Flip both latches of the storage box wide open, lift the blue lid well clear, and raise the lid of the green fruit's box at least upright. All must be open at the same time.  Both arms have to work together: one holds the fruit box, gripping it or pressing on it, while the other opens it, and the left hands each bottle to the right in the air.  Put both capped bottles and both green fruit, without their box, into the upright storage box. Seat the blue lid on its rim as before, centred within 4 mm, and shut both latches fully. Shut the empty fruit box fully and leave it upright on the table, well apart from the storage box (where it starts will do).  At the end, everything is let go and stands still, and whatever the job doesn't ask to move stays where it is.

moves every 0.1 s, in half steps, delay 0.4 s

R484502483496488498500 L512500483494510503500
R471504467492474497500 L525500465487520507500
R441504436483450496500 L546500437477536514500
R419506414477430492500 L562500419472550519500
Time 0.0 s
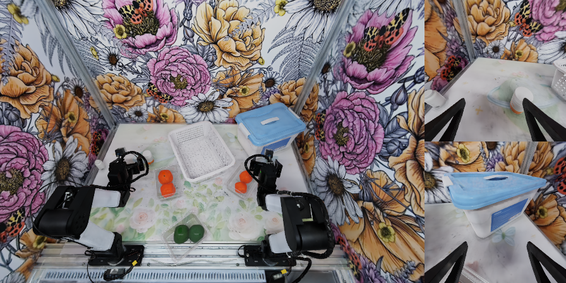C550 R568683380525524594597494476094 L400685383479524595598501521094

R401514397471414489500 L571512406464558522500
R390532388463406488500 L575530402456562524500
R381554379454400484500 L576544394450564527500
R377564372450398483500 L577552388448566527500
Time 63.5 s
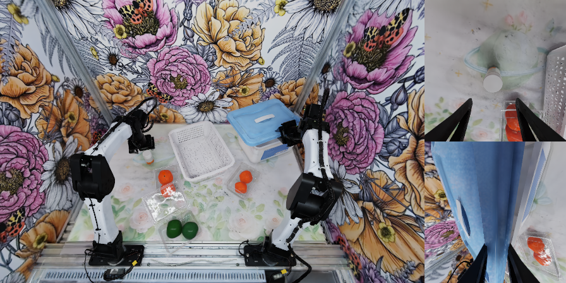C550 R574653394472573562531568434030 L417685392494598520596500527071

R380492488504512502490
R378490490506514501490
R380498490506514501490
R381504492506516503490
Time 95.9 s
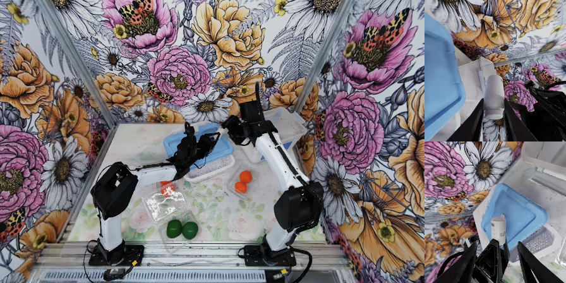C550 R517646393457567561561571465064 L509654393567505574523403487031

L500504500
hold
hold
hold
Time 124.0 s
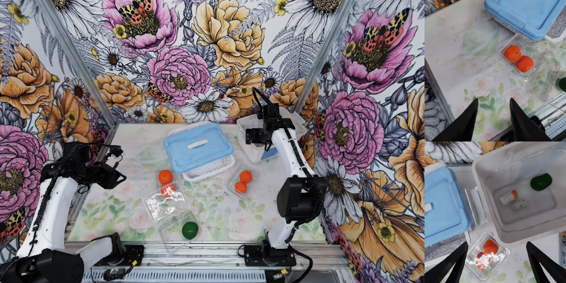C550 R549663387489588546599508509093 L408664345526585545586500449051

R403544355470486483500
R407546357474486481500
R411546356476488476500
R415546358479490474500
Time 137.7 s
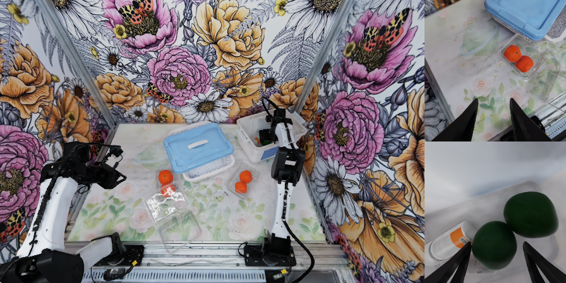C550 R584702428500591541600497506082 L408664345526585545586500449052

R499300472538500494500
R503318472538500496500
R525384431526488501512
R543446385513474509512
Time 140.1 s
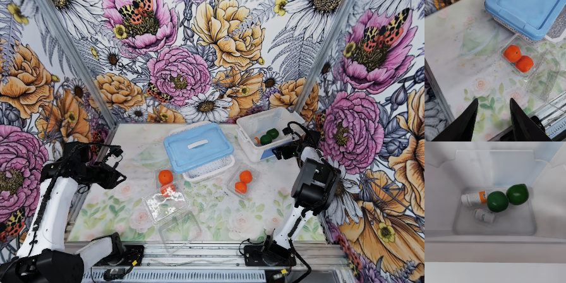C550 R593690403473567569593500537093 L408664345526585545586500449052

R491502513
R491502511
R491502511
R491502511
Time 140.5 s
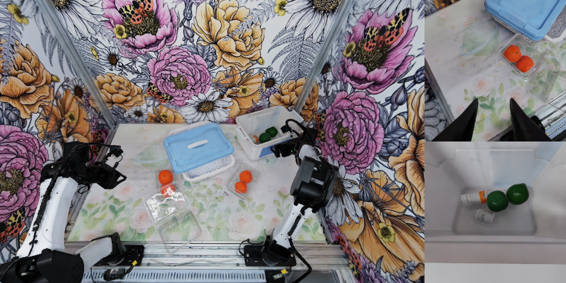C550 R592690406473568569593500537093 L408664345526585545586500449052

R493502511
R495500509
R496500504
hold
hold
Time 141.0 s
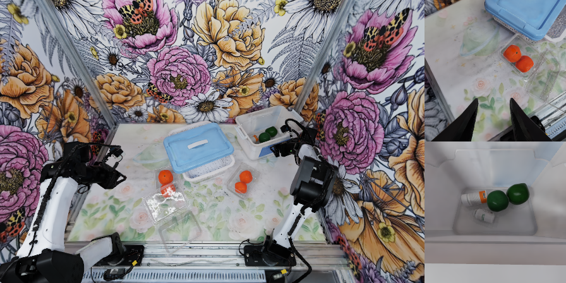C550 R591690407473567569593500537093 L408664345526585545586500449052

hold
hold
R508494479
R516488458
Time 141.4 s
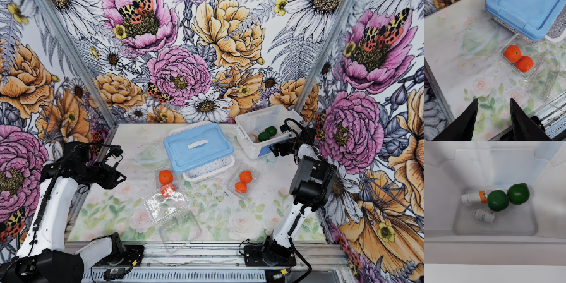C550 R591690407473567569593500537093 L408664345526585545586500449052

R518482438502500500467
R518474420502500500467
R460458422504500500482
R398452428
R345454433500498502500
R332456445496504504500
R348460449484526520500
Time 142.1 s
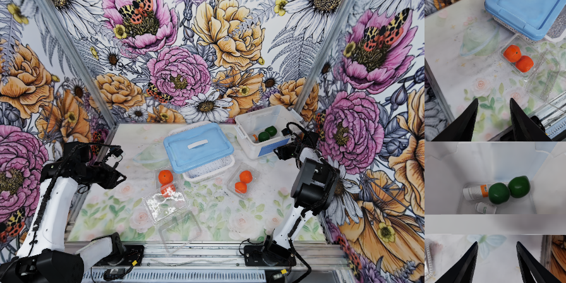C550 R592690400473568569593501536061 L408664345526585545586500449052

R366468447469546533500
R378476446458560542500
R385488439450568547500
R393492438448574547500
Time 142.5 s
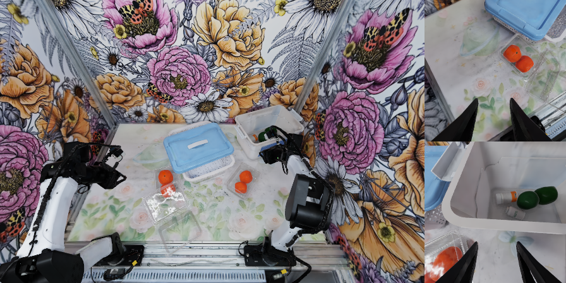C550 R566683391468566568591502542061 L408664345526585545586500449052

R400486442452578547500
R406476449458582544500
R411470455462584544500
R420472460466586544500
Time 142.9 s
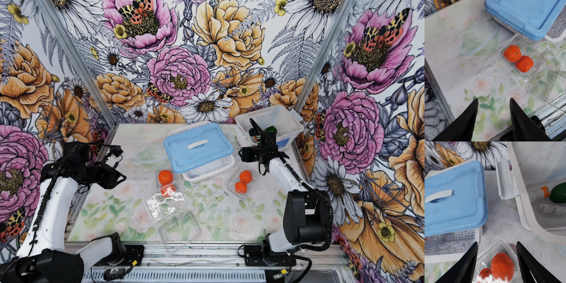C550 R539678385466570562594525524061 L408664345526585545586500449052

R426478463468588545500
R440494468469590547500
R449508475467592550500
R472514483471586547500
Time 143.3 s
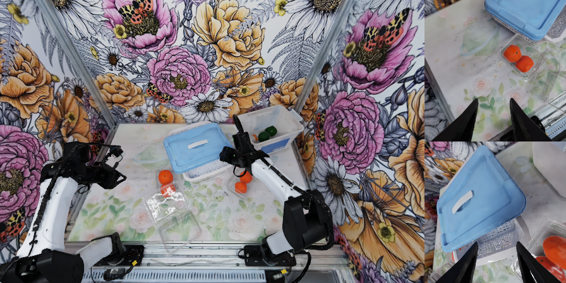C550 R516675377465575557587548490061 L408664345526585545586500449052

R485512491476580545500
R502506500485564534500
R509504505490552525500
R517508506495536513500
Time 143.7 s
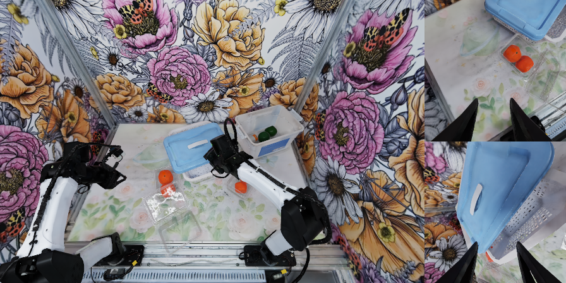C550 R498673370466575557559564450061 L408664345526585545586500449052

R522510504498524502500
R524510504500516496500
R526512501499510494500
R526514499499508492500
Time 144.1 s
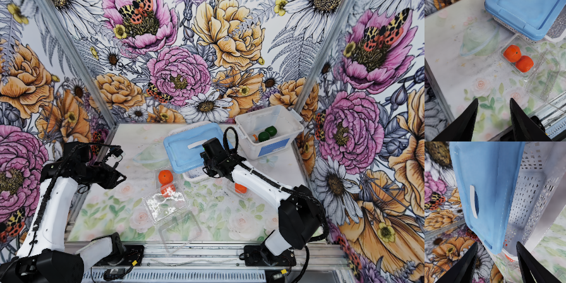C550 R495673370467574559535568435061 L408664345526585545586500449052

R526514499499508492500
R524512498499506492500
R520506500499504494500
R514502499
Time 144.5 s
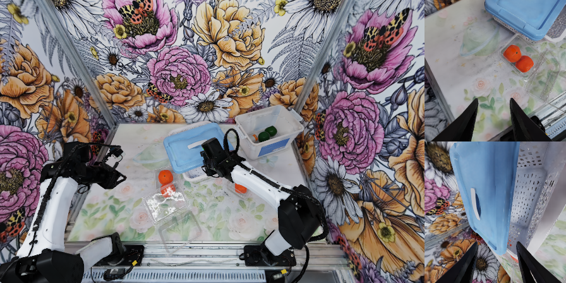C550 R495673370467573561529569433061 L408664345526585545586500449052

R508500497
R506500495
R504498498
R504496498
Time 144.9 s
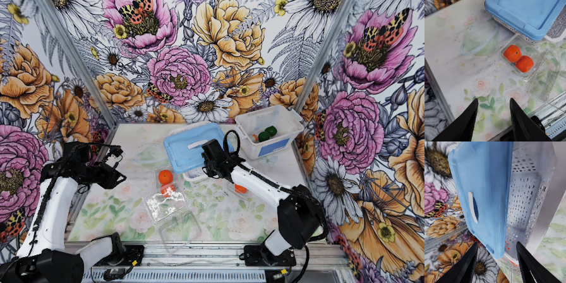C550 R497674370471573561529568433061 L408664345526585545586500449052

R502494498
R502494500
hold
hold
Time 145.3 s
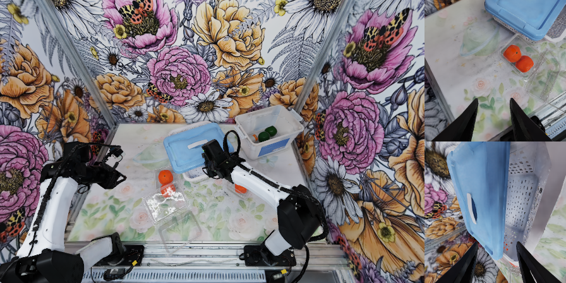C550 R497675370472574561530567432061 L408664345526585545586500449052

hold
hold
hold
R495512513
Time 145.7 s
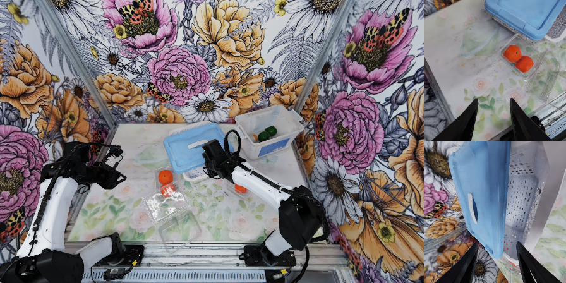C550 R498674370472574561530567432061 L408664345526585545586500449052

R492526525
R487538535
R482548540
R481540532
R481530526
R480526520
R481522516
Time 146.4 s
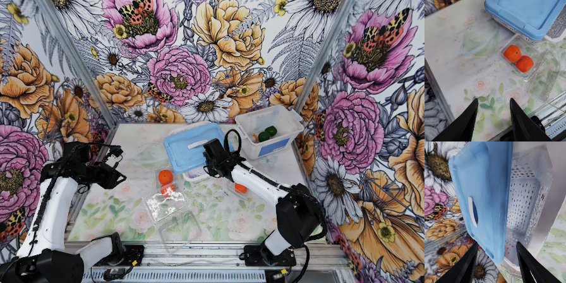C550 R498677373473574561530567432061 L408664345526585545586500449052

R485528514
R487530513
R487532513
R487534513
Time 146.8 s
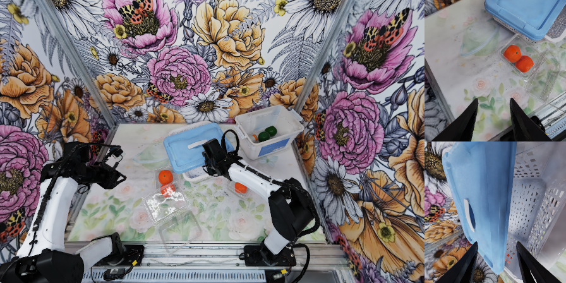C550 R497680376473574561530567432061 L408664345526585545586500449052

R487534513
R487534513
R487530511
R489524507
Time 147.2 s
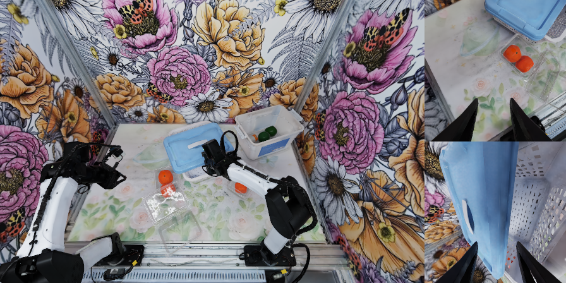C550 R497682377472574562530568433061 L408664345526585545586500449052

R488518505
R488516505
R490518505
R490518505498496500477
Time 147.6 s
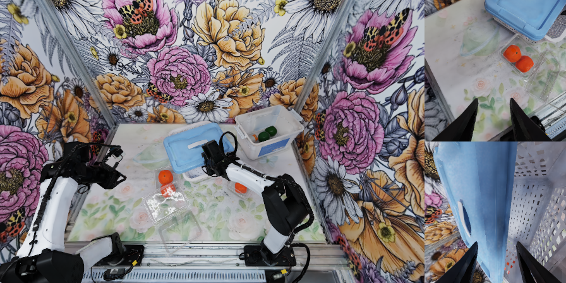C550 R496685378473574562530567432061 L408664345526585545586500449052

R492516503498498500477
R494510503498498500488
hold
hold
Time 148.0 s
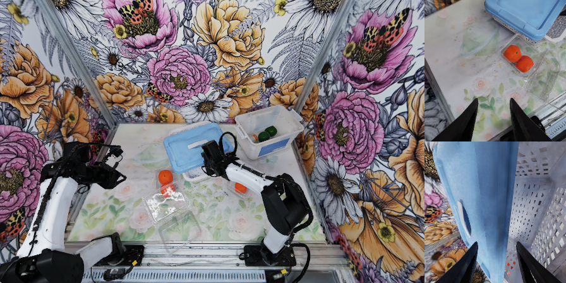C550 R496686378472574562530568433055 L408664345526585545586500449052

hold
R500500500500500500462
R500498500500500500462
R503506494496500496471
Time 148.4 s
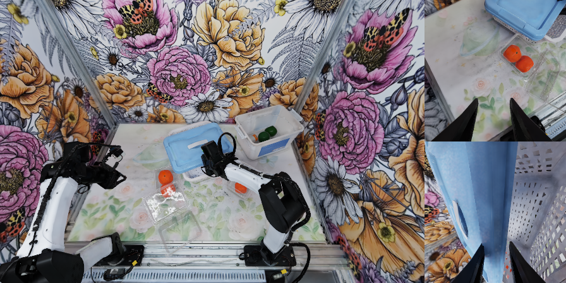C550 R495687379471574561530567432038 L408664345526585545586500449052

R503506494496500498471
R503506494496500498471
R503506494
R503506494
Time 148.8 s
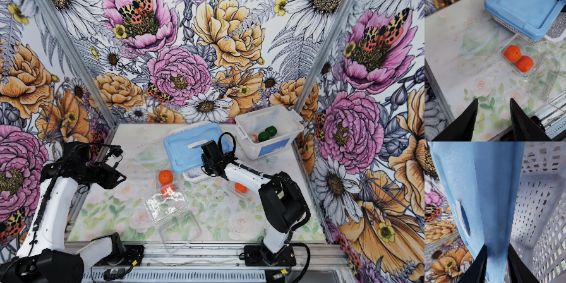C550 R494686380471573562530569434030 L408664345526585545586500449052

R503506494
R503506494
R503504494
R503504494
R504504496
R502504496
R502504498
R504504498
R502504498
R502504498
R504504498
R502504498
R502504498
R502504498
R502494498
R502484500500500500490
R502458500
R500436500
R500406500
R500382500506500503490
R498362504511500505490
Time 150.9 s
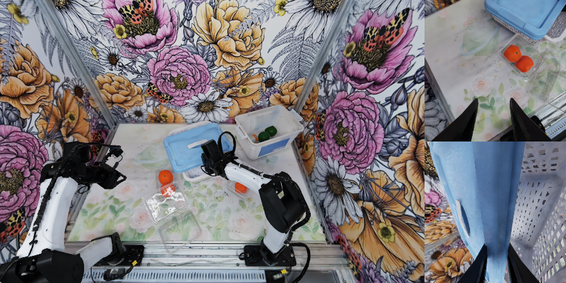C550 R495686379471574561530568433030 L408664345526585545586500449052

R495346513517500508490
R488362521523500512490
R485384528530500515490
R483410528530500515490
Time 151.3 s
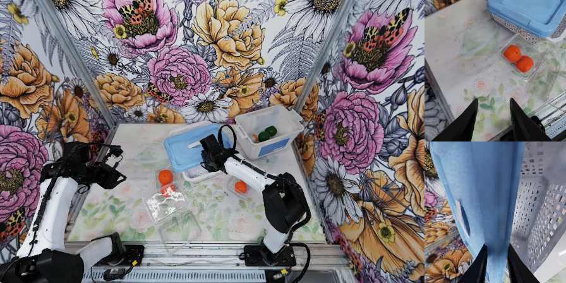C550 R496679376475581553534559426030 L408664345526585545586500449052

R481420530530500517490
R478414536534500519490
R474412541536500520490
R474414541534500521490
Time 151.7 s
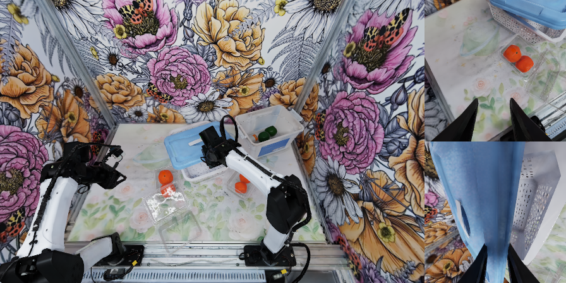C550 R497672375477583550535555424030 L408664345526585545586500449052

R476424543532500517490
R478442540527500513490
R479462534521500510490
R484478526515500509490
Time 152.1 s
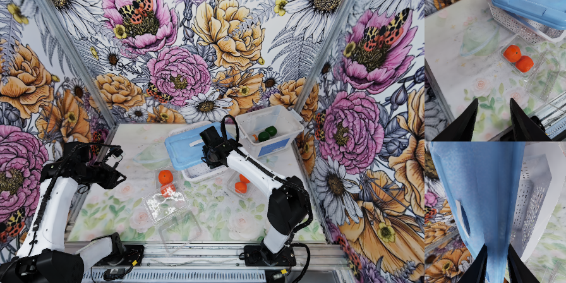C550 R498669374476582552534557425030 L408664345526585545586500449052

R488484517511500507490
R491490513507500505490
R495496507
hold
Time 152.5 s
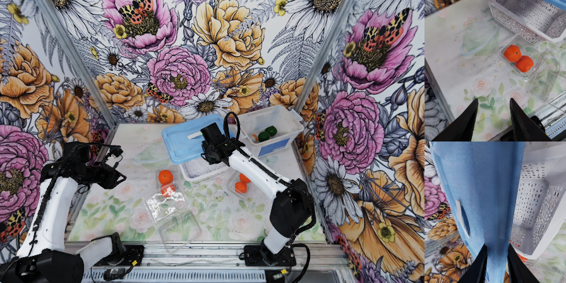C550 R496663377473577558531564430030 L408664345526585545586500449052

R500504500
R500506498
R500506498
R500506498
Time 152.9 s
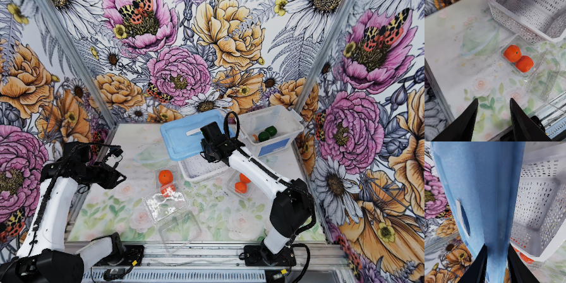C550 R495661379471573562529568433030 L408664345526585545586500449052

R500506498
R500506498
R500506498
R500506498
R500506498
R514486503500498500490
R529468507502496502490
R568460515
R601454522
R621452524504498502490
R621460522
R612474517500492500490
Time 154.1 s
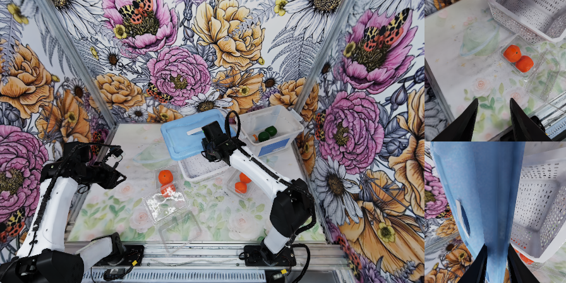C550 R499661381471574561530568433030 L408664345526585545586500449052

R608484515496490500490
R606486516496488500490
R606478517498488502490
R605482522500488502490
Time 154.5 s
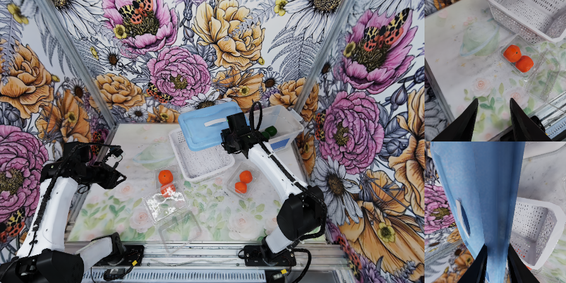C550 R521654388474571565526570434030 L408664345526585545586500449052

R603494524498486502490
R599510526496486502490
R597518526494486503490
R597516526494486505490
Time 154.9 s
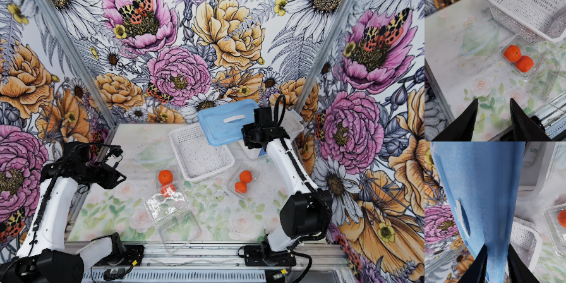C550 R541652392477572566525570433030 L408664345526585545586500449052

R597510528497486506490
R593510529497486506490
R587516527497486506490
R575528527497486508490
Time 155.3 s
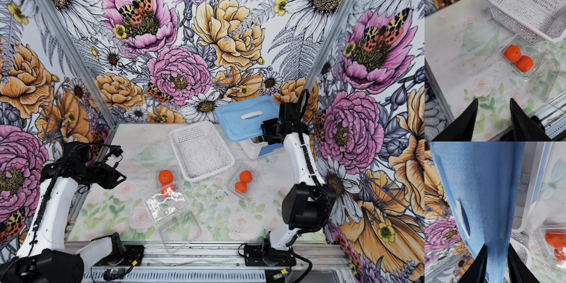C550 R562652397479572566525569432030 L408664345526585545586500449052

R569536525495486511490
R540550518495486511490
R513558513497486510490
R486556503497488512490
